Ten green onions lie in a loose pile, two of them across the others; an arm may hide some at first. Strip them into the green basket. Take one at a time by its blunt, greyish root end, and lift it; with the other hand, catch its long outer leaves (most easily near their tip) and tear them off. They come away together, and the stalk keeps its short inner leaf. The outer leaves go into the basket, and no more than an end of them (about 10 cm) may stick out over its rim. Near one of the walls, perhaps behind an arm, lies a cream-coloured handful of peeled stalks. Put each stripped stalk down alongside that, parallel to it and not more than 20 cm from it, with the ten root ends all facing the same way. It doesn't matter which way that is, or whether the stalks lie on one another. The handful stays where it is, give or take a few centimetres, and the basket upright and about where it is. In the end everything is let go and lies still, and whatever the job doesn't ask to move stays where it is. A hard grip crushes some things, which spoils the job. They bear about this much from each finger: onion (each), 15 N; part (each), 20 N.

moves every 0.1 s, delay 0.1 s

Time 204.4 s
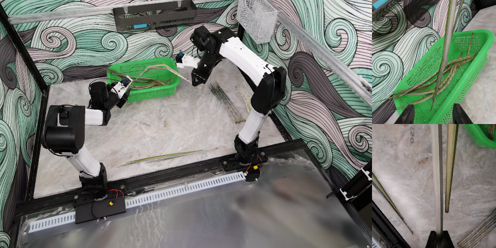C549 R508668455468593514540500592007 L433684470532520593575554463041

R497494502499501503500 L513488509502497498500
R496494503500501503500 L513489509502498498500
R496493503501500503500 L510491509501497498500
R496493504501500504500 L509493509501497498500
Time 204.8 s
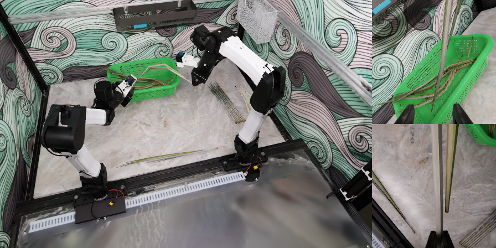C549 R508668455468594513541501591007 L437682471531519593575555464041

R496494503501500503500 L508494509
R497496503 L508495509
R497498502 L508495509
R498499502 L507496509
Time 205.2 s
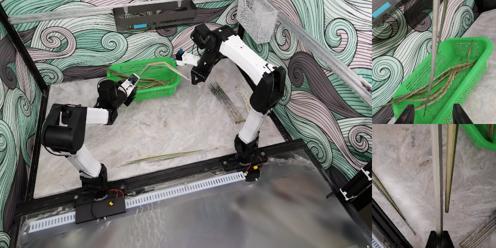C549 R507667455466593514541501591007 L441681471530518594576555465041

L505496508
L502497508
L502497507
L502497507
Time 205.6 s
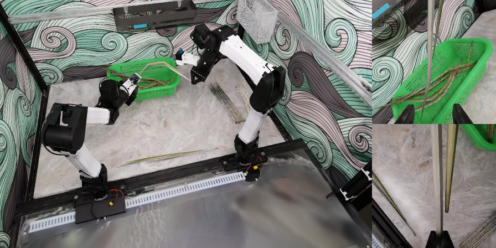C549 R507667455466593514541501591007 L441681472529518594576555466041

L502497507
L502497506
L501498503
L501498501
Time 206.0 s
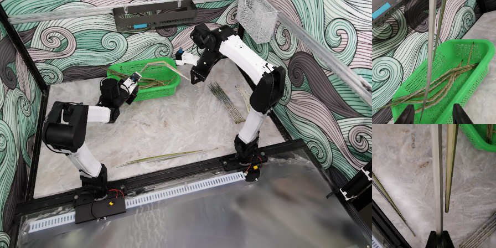C549 R507667456465593514541501591007 L442680473529518594577554466041

hold
hold
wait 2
L504498515
L508497529
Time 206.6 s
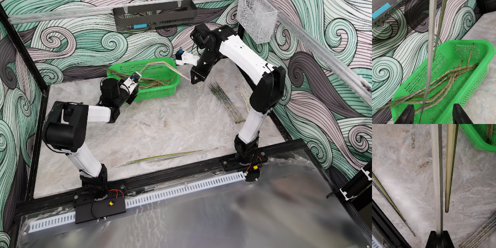C549 R507667456465593514541501591007 L442680474529518594577554466041

L508496531
L510497532
L511498532
L511499529
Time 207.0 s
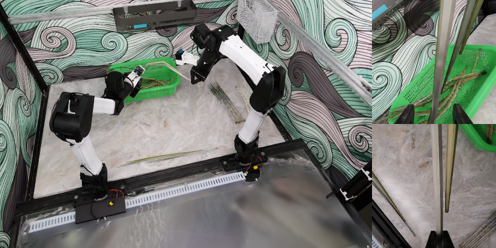C549 R507667456465593514541501591007 L445679484529517594577554466041

L506502516
L501504504
L499505500498500501464
L499505499498500501464
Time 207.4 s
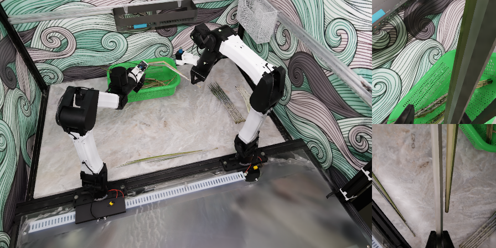C549 R507667456465593514541501591007 L448678490529516594577554467032

L500505499498500500483
L499504499
L499503500
L500503500
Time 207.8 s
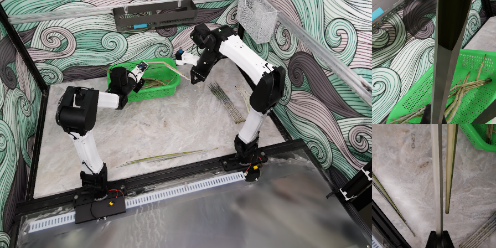C549 R507667456465593514541501591007 L448679490529517594577554466003

R504504501500501500500 L498492506502500508500
R507508503500502500500 L497481511506500515500
R510513505499503499500 L496472516509500521500
R511515504 L496470518510500525500
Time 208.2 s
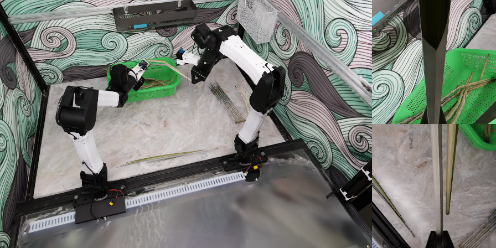C549 R509669457466593514543502590007 L447674493528515595572562469002

R510513503500502500500 L496474518510500527500
R510512503 L495477517509500528500
R510512501501501500500 L493478517509500528500
R511512501 L491476518509499528500
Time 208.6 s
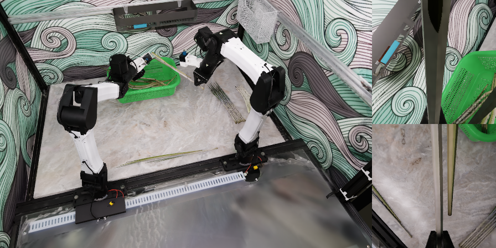C549 R512673460467593515546502589007 L448664498527511596554581475002

R512514500500501499500 L490473519510498528500
R513515500 L489472519510498528500
R512514501500501499500 L490474518510498529500
R510512502 L491476518509499529500
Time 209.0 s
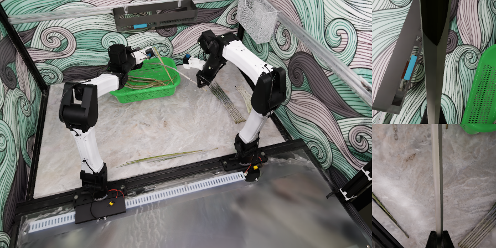C549 R515677461469594515549502587007 L447653504524506597532594486002

R510512502501501500500 L491477519509499529500
R510512502 L492477519509499528500
R522511501 L494489516504496523500
R533510500 L495501514498492517500
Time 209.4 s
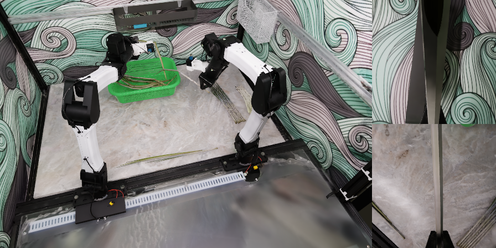C549 R519681464470594516552502586007 L446644510522501597508600497002

R541509499 L496510513494490512500
R528506495501496501500 L496512510494491508500
R524511495498499500500 L498515511492488507500
R525516497496504499500 L498518512490485508500
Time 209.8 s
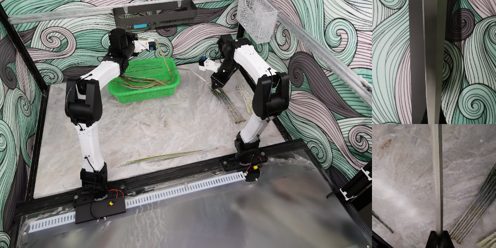C549 R532683466471594519555500584007 L444646513513508599499600492002

R527521499494512497500 L501525516488483509500
R526522502493517496500 L502535517487483509500
R520521503493518495500 L502546517487486509500
R518521504493519495500 L501552516488489509500
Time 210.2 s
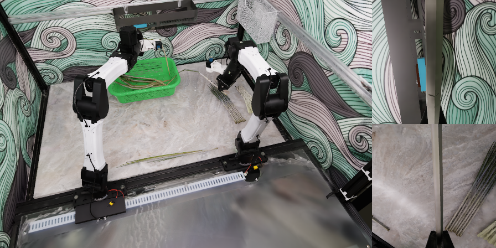C549 R539687467475595518565502576007 L447651518500516599495599484002

R517521503493518495500 L500549514490491508500
R517521503493518495500 L494543513492492507500
R518521503493519495500 L489538511493493507500
R517521502493518495500 L486532510494494506500
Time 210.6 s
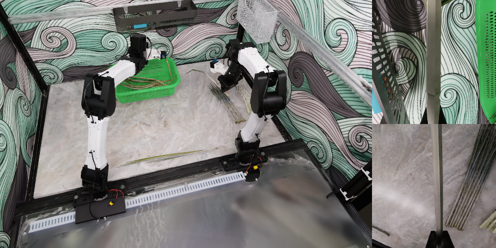C549 R545692470483597517579503562007 L447670523489529595489595470002

R517522501493518495500 L477530508494495506500
R517523500493518494500 L470529506494495506500
R516522500493518494500 L463527505494495506500
R516527498493517494500 L460533503493494507500
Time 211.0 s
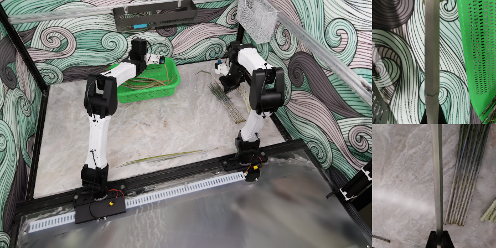C549 R549697472490598514588502547007 L441676525484533593486593465002

R517532496493515495500 L462542501491495507500
R517534495493513495500 L467546500490496507500
R515539491493509495500 L471547501490496507500
R511543488493505496500 L473546501491496506500
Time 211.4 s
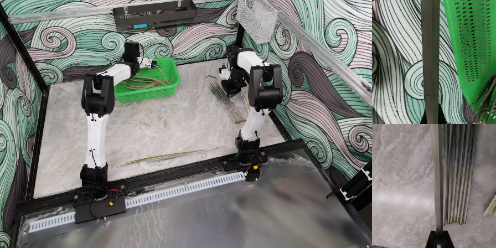C549 R554706472495599510594501535007 L430686526477538589483589458002

R510546485493503496500 L475545501491496506500
R508536488495502497500 L480538500492497505500
R506530491496501497500 L483534499493497505500
R505526492497500497500 L485529499494498505500
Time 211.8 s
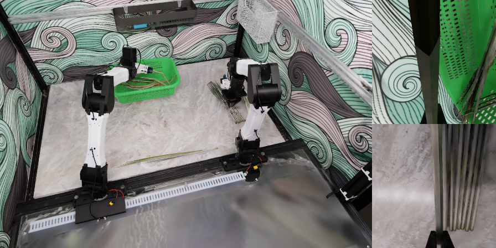C549 R555717468496600504594502533007 L425695527473543586482586452002

R505526490496500497500 L486528499495498504500
R505525487496500497500 L487527499495498504500
R505521488496500498500 L488525499496498503500
R505517489496500498500 L489522499496498503500
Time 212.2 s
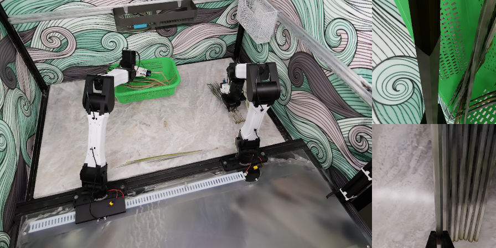C549 R556723467498600503594501533007 L422700527470545584480583448002

R505516490496500498500 L490519499497498503500
R504515489496500498500 L490518499497498503500
R504516487495500498500 L490518499497498503500
R504516486495500498500 L490517500497499502500
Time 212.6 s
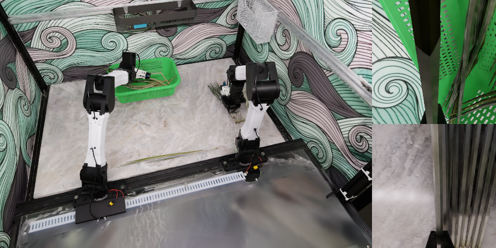C549 R556726467498600502595501533007 L421703527468546583480582446002

R504513487495499498500 L491515500498499502500
R504510487496499498500 L492512500
R504507489496499498500 L494509500
R504507488496500498500 L495508500
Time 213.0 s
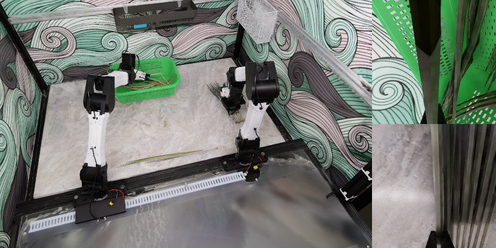C549 R556728467498600502595502532007 L420705527468547582479581445002

R504507488496500498500 L495508500
R503507487496499498500 L495508499
R503505489496499498500 L496507499
R502503491497499498500 L498505499
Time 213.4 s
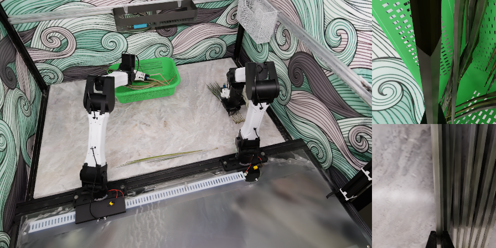C549 R557729467498600502595501532007 L419707527467547582479581445002

R502503491496500498500 L500502499
R502503491497500498500 L501500499
R503503491497500498500 L500500500
R503503492497500498500
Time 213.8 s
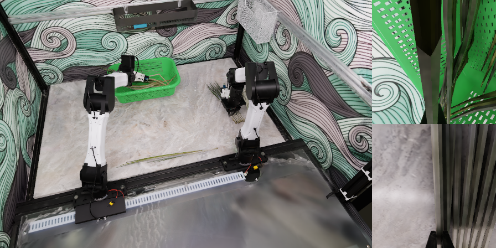C549 R557729467498600502595501532007 L418708526467548581478580444002

R503502492496500498500 L501498500
R503502492496500498500
R503502492496500498513 L501498500500500500528
R503502492496500498513 L501498500500500500528
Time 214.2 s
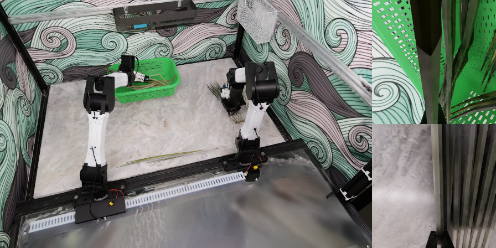C549 R556729466498600502594501533011 L418708526467548581478580444014

R504502492497500498508 L501498500500500500516
R506502494497501498500
R506502494497501498500
R506502494497501498500
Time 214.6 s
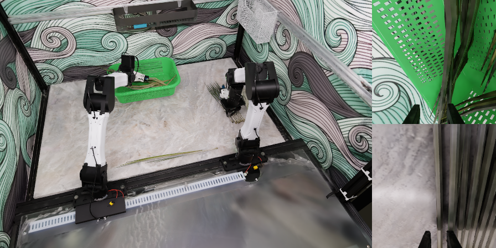C549 R556729466498600502594502534018 L418708526467548581478580444029

R506489494497494498500 L504487492502501492500
R506475494497486497500 L507476483504502485500
R503465489497480497500 L511464475506503478500
R496456492501476499500 L512445474509503474500
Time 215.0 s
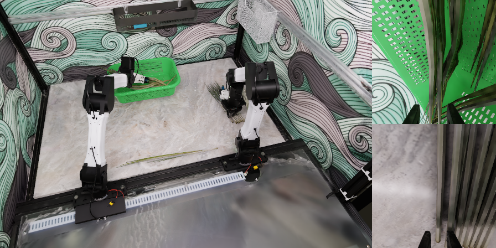C549 R557728462501600496592501540018 L419710523469551580483580442029

R485460493505474502514 L511433477512502472500
R478468488506472504514 L510435478512502471500
R473480481505472504508 L505450472510503471513
R472488477504473504500 L501463466507504470513
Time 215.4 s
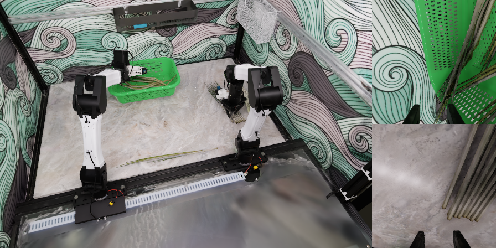C549 R555719456505600495579500562032 L421693516482549586503587451032

R471493475503474504500 L495475461507505470507
R471493477504475504500 L493476460509505470500
R471493478504475505500 L492477460511505470500
R471493479504476506500 L493477462513506471500
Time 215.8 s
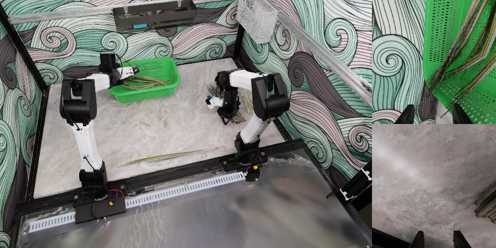C549 R547718445507600494558501581032 L416690502495550586525584452041

R470493478504476506500 L493476464514506471500
R469494477504476506500 L494476464514506471500
R468494476503476506500 L494475463514507471500
R469494476503478506500 L495475463515507471500
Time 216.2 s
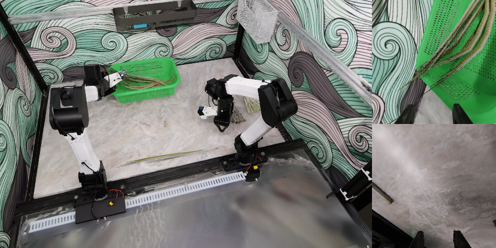C549 R539718433509600496529501596032 L409691488509543590550576458041

R468494475502478506500 L494475462515507471500
R468495475502479507500 L496476463515508473500
R474494484501487507500 L501476474513508480500
R476496486501490507500 L503476477512508482500
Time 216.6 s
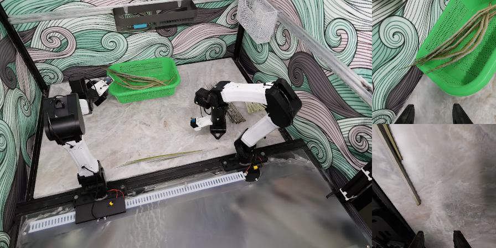C549 R533719424510599499502501600032 L403691476519532593569563464041

R476496487501491508500 L503477479511507484500
R475497485501490508500 L501481476510506485500
R476497489500493508500 L500482479509505488500
R477500493500494509500 L504482487507506492500
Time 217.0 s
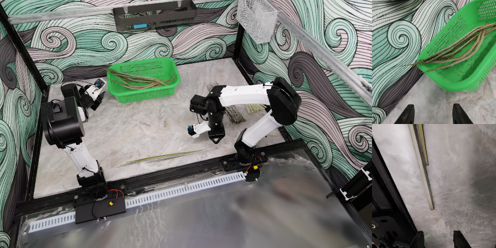C549 R531719419512599500492501600032 L401689471524525594576555466041

R478503496500494509500 L507482493506505496500
R479505497500494509500 L507483495505504498500
R478504498500494509500 L506486496505503499500
R477504499500493509500 L505487496504503499500
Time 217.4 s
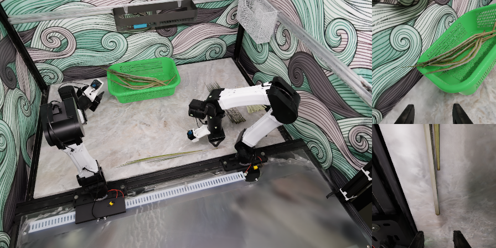C549 R530722417512599500486502599032 L401688469527521594578552466041

R477504499500493509500 L505489496504503500500
R477504499500493509500 L504492496503502500500
R478501500500495510500 L502495497
R478498501500496510500
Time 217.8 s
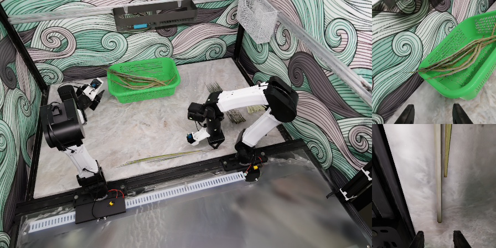C549 R530725416512599500480502598032 L403684469529517594577554466041

R479496502500498509500
R479495501500498509500
R480495501500499509500
R480495501500499509500
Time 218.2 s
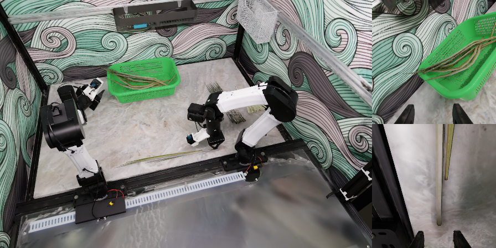C549 R529725416511599501478502598032 L403684468530517594577554466041

R482495501499499508500
R485495500499499507500
R489495500499500505500
R493496500500500503500
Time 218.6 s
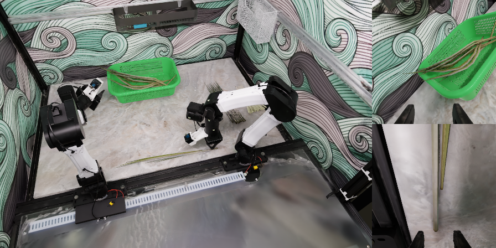C549 R526724417506600501478501597032 L403684468530517594577553466041

R497498500
hold
hold
hold
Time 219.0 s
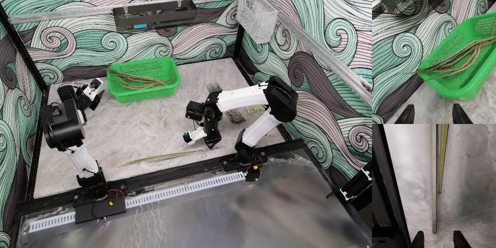C549 R524724417504600501477500597032 L403684468530517594577553466041

R501506500
R501512499
R501516499
R504515498
R505515498
R505514498
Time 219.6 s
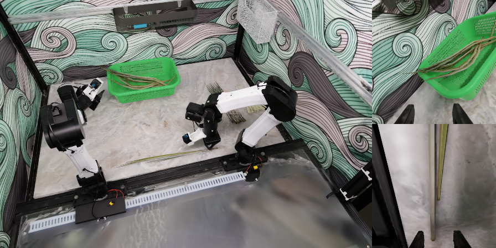C549 R523726417502600502477499597032 L403684468530517594577553466041

R506516498
R506517498499500497500
R506516498
R506514498
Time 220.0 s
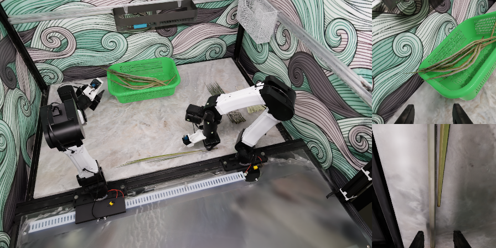C549 R523729417502600502476499597032 L403684468529517594577554466041

R506511498
R506509498
R507508497499500497500
R508508497499500497500
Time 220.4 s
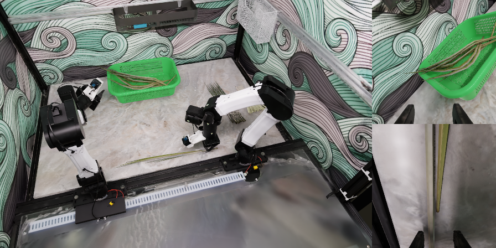C549 R522730417501600502476498597032 L403684468529517594577554466041

R508508497498501496500
R507506497499501497500
R504503499
R502501499
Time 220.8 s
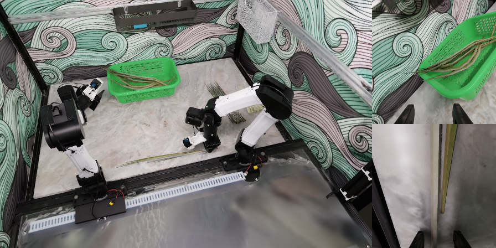C549 R524732416504600501476500597032 L403684468529517594577554466041

hold
hold
hold
R500499501500500500475
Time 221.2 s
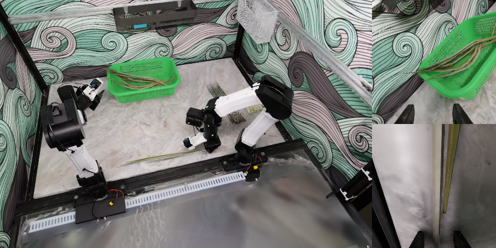C549 R525732416505600501477501597032 L403684468529517594577554466041

R500499501500500500475
R500499501500500500488
hold
hold
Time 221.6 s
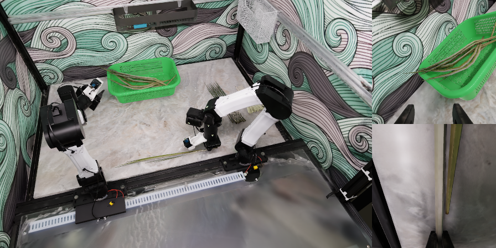C549 R524732416505600500477501597006 L403684468529517594577554466041

hold
R499484500500503502500
R499469500500506505500
R498456500501509507500
R499465500500508505500
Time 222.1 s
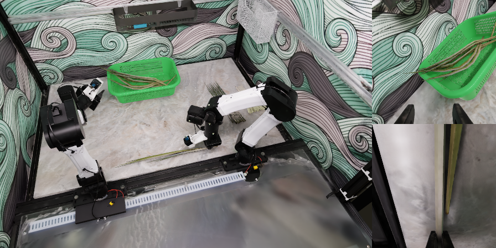C549 R523725417498600503480497598006 L403684468529517594577554466041

R503467499498509502500
R505466500497511501500
R502457502498512504500
R500465501499509504500
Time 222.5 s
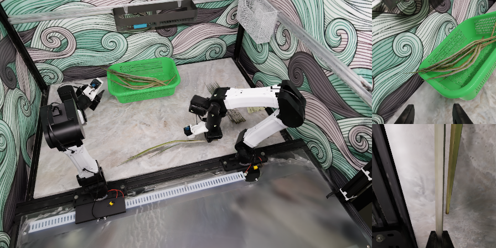C549 R523713418493600503489496599006 L403684468529517594577554466041

R499467505498509504500
R498468509497510503500
R494461515498512505500
R493470511499508504500
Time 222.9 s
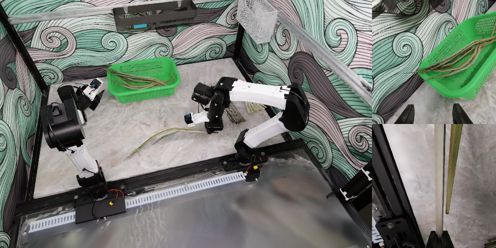C549 R522702421488599504500496600006 L403684468529517594577553466041

R492474514498508504500
R491475518498509504500
R487469526498511506500
R487475519500507506500
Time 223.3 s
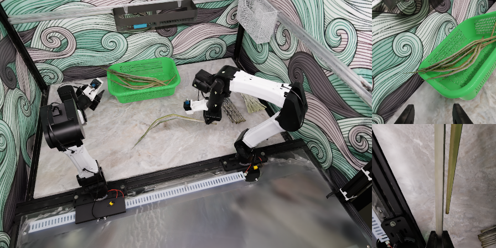C549 R520693428484599506511496599006 L403684468529517594577553466041

R487476520499506506500 L513499502
R487476522499507506500 L526497504
R483470530499509508500 L536495505
R485477523500506507500 L528495504
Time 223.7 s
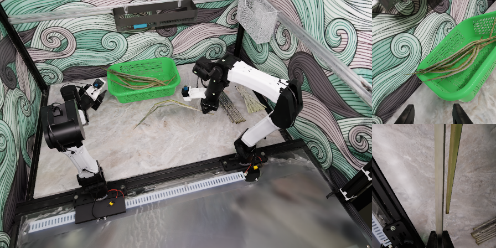C549 R517685435479597507521497598006 L409684469531517594576554465041

R485478522500506507500 L524495504
R484477524500507507500 L525497505499497498500
R481470532500509508500 L533496506499498498500
R484477525500507507500 L525496504
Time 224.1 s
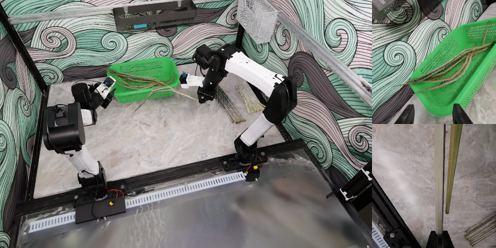C549 R514679442474596510527498596006 L418683470531518593576555465041

R485477524499508507500 L523496505500497498500
R485477524499509507500 L525494506500496498500
R483473529500510508500 L529493506500497498500
R485478525500508507500 L525492506
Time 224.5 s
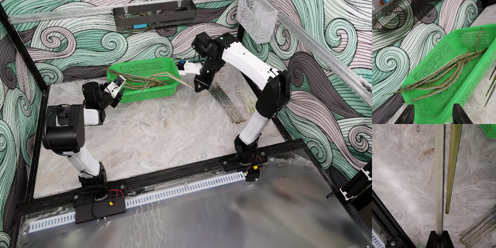C549 R510671450469594513535499594006 L428683471531519593575554463041

R490488515499505505500 L518489507501497498500
R494495507498503503500 L516487508502497498500
R495498503498502502500 L517486508503497498500
R495498504 L515488508502498498500
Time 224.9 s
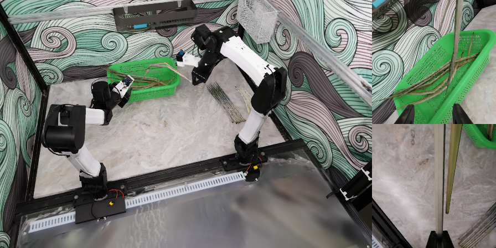C549 R508667454467593514540500592006 L435683471531520593575554463041

R495497505 L512490508502498498500
R494497506 L510490508502498498500
R495498505 L510492507
R497498503 L511493507
